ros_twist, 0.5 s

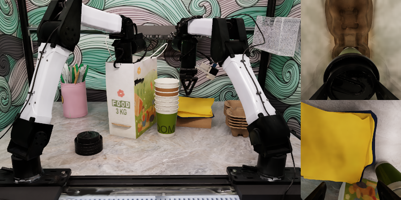R 433 -154 146, 4 -1 -100, -100 8 -4, 79. L 344 79 146, 10 -4 -99, -45 -89 -1, 71. Camera -586 6 403, 96 -1 -28, -1 -100 0

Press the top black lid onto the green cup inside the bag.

right_twist: {linear: {x: 0.000, y: 0.000, z: 0.000}, angular: {x: 0.00, y: 0.00, z: 0.00}}
right_gripper: {position: 0.080}
left_twist: {linear: {x: -0.001, y: 0.001, z: 0.000}, angular: {x: 0.00, y: 0.00, z: 0.00}}
left_gripper: {position: 0.068}
